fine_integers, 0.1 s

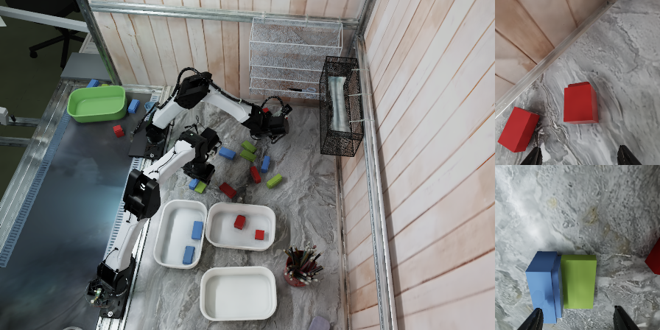R 224 105 56, -1 -3 -100, 92 -38 0, 56. L 504 398 63, 34 71 -62, 72 -62 -32, 59. Camera 451 -510 1233, -4 51 -86, 100 8 0
22439,10546,5603,25964,17363,-393,5566,50434,39793,6300,-22338,-8240,-8271,5892

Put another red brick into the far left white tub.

22439,10546,5603,25964,17363,-393,5622,50662,40273,5808,-22366,-8208,-8197,5776
